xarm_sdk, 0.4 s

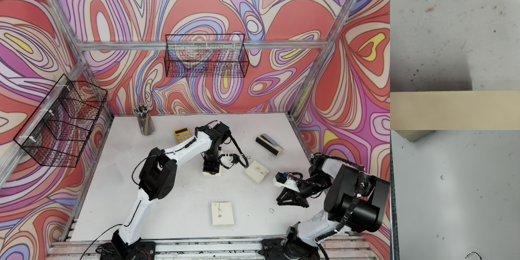R 157 -298 79, -15 68 -72, 91 -19 -37, 16. L 338 -41 67, 5 -14 -99, -98 19 -8, 82. Camera -116 48 845, 66 0 -75, -2 -100 -1
right.set_servo_cartesian([156.9, -297.7, 78.7, -152.6, -36.1, 61.2])
right.set_gripper_position(146)
left.set_servo_cartesian([338.2, -41.5, 67.0, -175.5, -7.4, -101.5])
left.set_gripper_position(764)

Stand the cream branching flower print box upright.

right.set_servo_cartesian([157.1, -297.5, 78.9, -152.6, -36.2, 61.1])
right.set_gripper_position(153)
left.set_servo_cartesian([337.5, -25.4, 66.1, -175.8, 5.9, -99.5])
left.set_gripper_position(736)
